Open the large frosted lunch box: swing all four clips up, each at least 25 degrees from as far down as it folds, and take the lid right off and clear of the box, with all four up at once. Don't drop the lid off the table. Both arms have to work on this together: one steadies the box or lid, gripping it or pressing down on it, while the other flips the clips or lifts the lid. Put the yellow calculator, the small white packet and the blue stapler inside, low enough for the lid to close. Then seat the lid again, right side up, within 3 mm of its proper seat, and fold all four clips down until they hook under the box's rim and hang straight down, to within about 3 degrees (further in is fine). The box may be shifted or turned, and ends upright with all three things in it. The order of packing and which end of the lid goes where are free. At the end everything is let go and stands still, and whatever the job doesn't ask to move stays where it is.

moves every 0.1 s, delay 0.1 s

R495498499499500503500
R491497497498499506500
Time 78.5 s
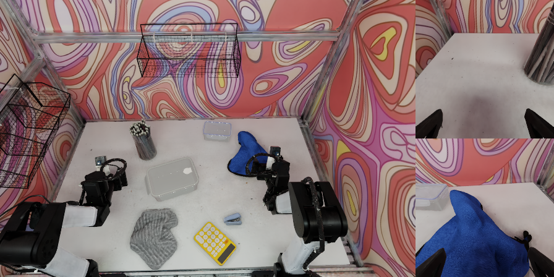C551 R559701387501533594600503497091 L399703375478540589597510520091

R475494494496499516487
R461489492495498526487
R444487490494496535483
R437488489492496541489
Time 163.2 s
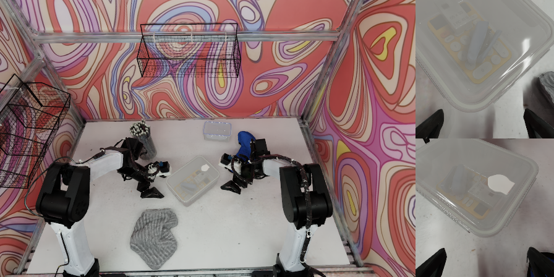C551 R517709370424563516522502597090 L452712362568573495501492400089

R527471491506497514500 L475460511510499474500
R524473492505497513500 L476462509509499476500
R521475493505497512500 L479467507507500478500
R515478495504497509500 L486473505506500483500
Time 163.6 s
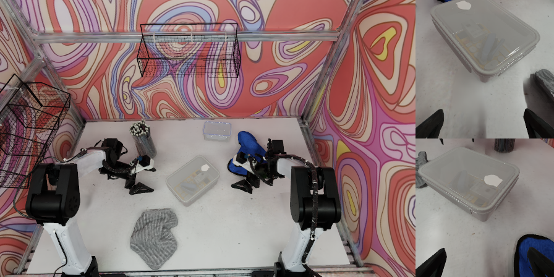C551 R526705368417554518522502597090 L443706365582557501505496400089

R511480498505498507500 L490479506505500488500
R505484500504498505500 L495480506505500492500
R503488500503499504500 L498481507506501494500
R502489501503499503500 L498483507505500496500
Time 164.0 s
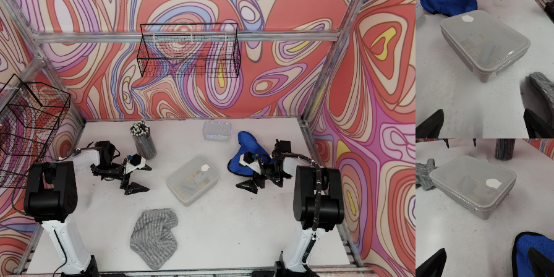C551 R528702367415550517521502598090 L441704365587550501504495400089

R502490502503500502500 L498485507505500497500
R502490503503500502500 L497486507505499498500
R503490503 L497486507505499498500
R502491503 L497487506504499498500
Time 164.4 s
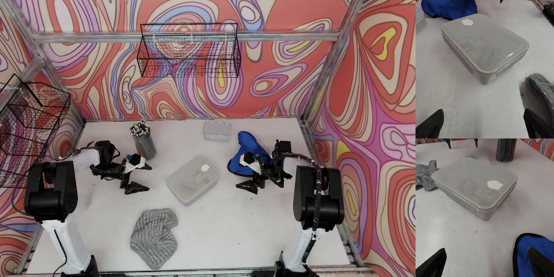C551 R528701367414548517520501598090 L441703365587549502504496400089

R502493502 L498489505504500499500
R500495500 L499492503
R500496500 L500494500
R500497500 L500496499
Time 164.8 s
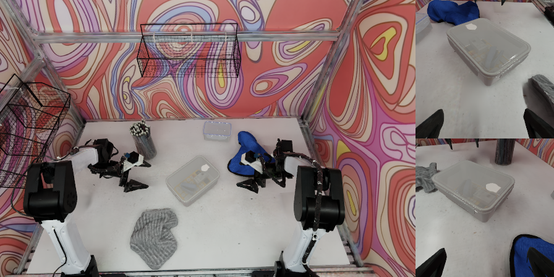C551 R529700367414547518520500598090 L441701367588548503504499400089

L500497500
L500497500
hold
hold
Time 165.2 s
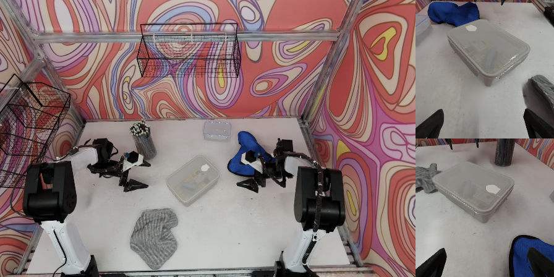C551 R529699367414547518520499598090 L441700367588548503504500400089

hold
hold
hold
hold
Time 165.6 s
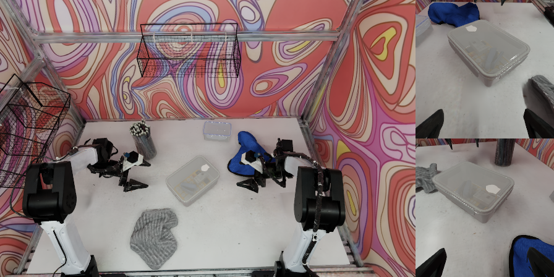C551 R529699367414547518520499598090 L441700367588548503504500400089

hold
hold
hold
hold
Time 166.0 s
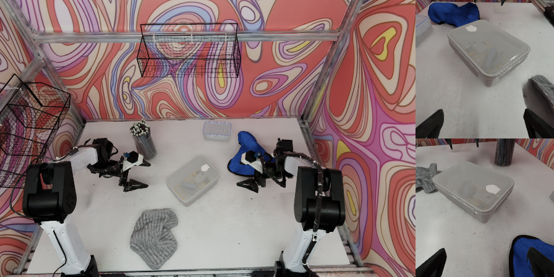C551 R529699367414547518520499598090 L441700367588548503504500400089

hold
hold
hold
hold
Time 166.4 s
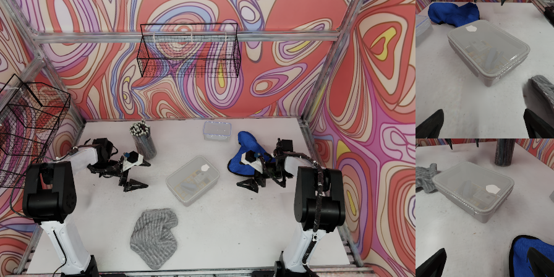C551 R529699367414547518520499598090 L441700367588548503504500400089

done
